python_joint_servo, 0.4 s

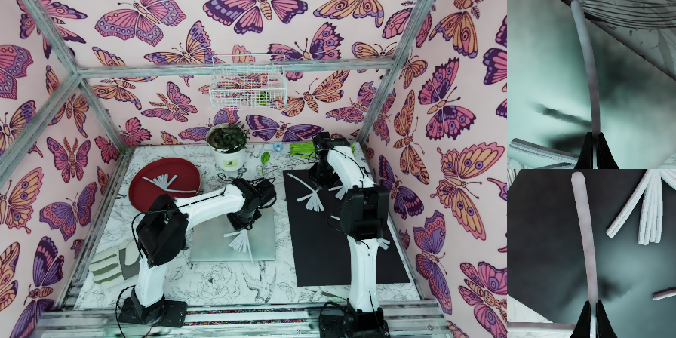R joints 10 134 123 -75 4 49, 468 -234 74, 7 -5 -100, -62 -78 -1, 4. L joints -45 117 89 -63 -12 -82, 297 57 57, 15 14 -98, 60 -80 -2, 4. Camera -102 -29 881, 62 6 -78, 8 -100 -2
right.servo_j([0.178, 2.340, 2.138, -1.306, 0.078, 0.855])
right.gripper.move(0.004)
left.servo_j([-0.794, 2.034, 1.560, -1.094, -0.217, -1.434])
left.gripper.move(0.004)

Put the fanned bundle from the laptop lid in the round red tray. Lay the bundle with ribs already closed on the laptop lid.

right.gripper.move(0.000)
left.servo_j([-0.794, 1.991, 1.582, -1.143, -0.218, -1.437])
left.gripper.move(0.000)
